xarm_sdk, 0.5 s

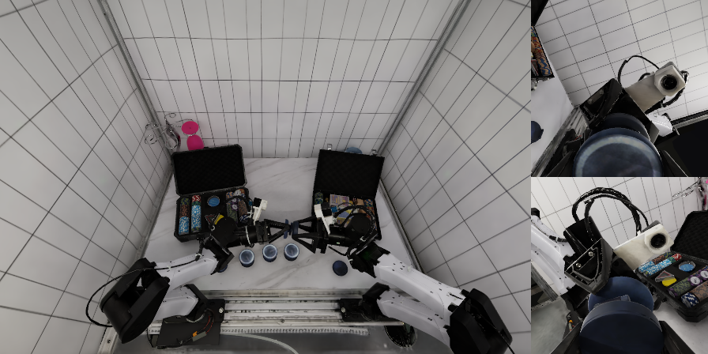R 183 -39 260, 16 99 -1, 92 -15 -35, 57. L 190 0 260, 14 -99 9, -31 5 95, 61. Camera -122 66 892, 64 -1 -77, -1 -100 0
right.set_servo_cartesian([182.7, -38.9, 260.0, -91.8, -69.5, -7.5])
right.set_gripper_position(527)
left.set_servo_cartesian([189.7, -0.4, 260.3, 84.3, -17.6, 9.9])
left.set_gripper_position(561)

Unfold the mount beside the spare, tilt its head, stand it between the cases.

right.set_servo_cartesian([183.8, -39.0, 258.9, -92.1, -69.5, -7.6])
right.set_gripper_position(153)
left.set_servo_cartesian([192.4, 25.1, 260.7, 84.2, -18.1, 10.0])
left.set_gripper_position(185)
